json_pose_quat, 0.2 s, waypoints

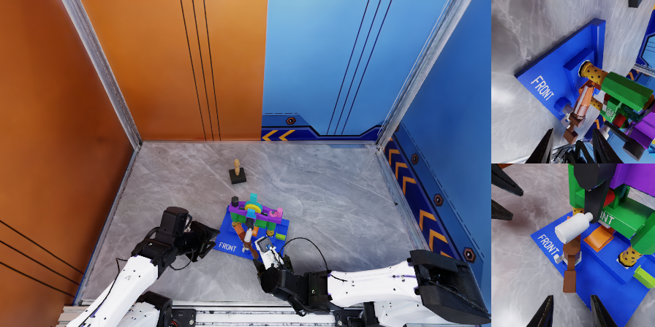R 156 9 92, 70 45 -55, 54 -84 0, 34. L 216 158 109, 44 -59 -68, 61 -36 71, 40. Camera -135 49 872, 66 1 -75, 1 -100 -1
{"right": {"position": [0.156, 0.009, 0.092], "rotation": [0.133, -0.844, -0.250, -0.455], "gripper": 0.034}, "left": {"position": [0.216, 0.158, 0.109], "rotation": [0.394, 0.822, 0.404, 0.072], "gripper": 0.040}}

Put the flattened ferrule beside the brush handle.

{"right": {"position": [0.156, 0.009, 0.091], "rotation": [0.138, -0.843, -0.253, -0.454], "gripper": 0.033}, "left": {"rotation": [0.398, 0.822, 0.401, 0.073], "gripper": 0.041}}
